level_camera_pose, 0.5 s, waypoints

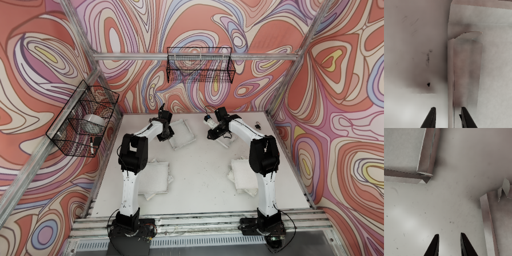R 119 789 593, -40 88 24, 75 17 63, 24. L -161 836 622, -3 93 35, 87 -15 47, 28. Camera 871, 1 77 64, 100 -1 0
R530697398460588524575517563024 L460709405497593535587485547028

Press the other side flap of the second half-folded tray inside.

R530697398460588525576517563024 L460712405497594535587485548028
